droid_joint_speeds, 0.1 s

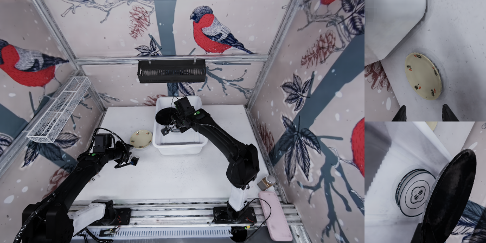R joints 35 104 99 -44 0 -92, 403 -25 235, 52 39 -76, 60 46 65, 4. L joints -3 64 40 -25 22 111, 298 227 139, 58 -39 -72, -61 38 -70, 37. Camera -121 -63 877, 64 1 -77, -1 -100 -2

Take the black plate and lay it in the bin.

[-0.05, 0.44, 0.56, -0.20, 0.27, 0.35, 1.00, 0.14, 0.52, -0.12, 0.64, -0.04, -0.05, 0.60]
